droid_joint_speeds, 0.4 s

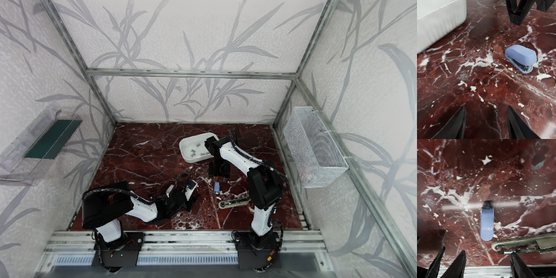R joints 30 105 81 -72 -3 33, 267 -136 97, -11 1 -99, -6 -100 0, 50. L joints -65 100 25 42 -22 -12, 213 -14 40, 66 -55 -51, -64 -77 -1, 48. Camera -130 -64 901, 63 -2 -78, -1 -100 3

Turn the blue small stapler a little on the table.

[-0.04, 0.19, 0.13, -0.05, -0.06, 0.00, 0.46, 0.00, 0.00, 0.00, 0.00, 0.00, 0.00, 0.48]
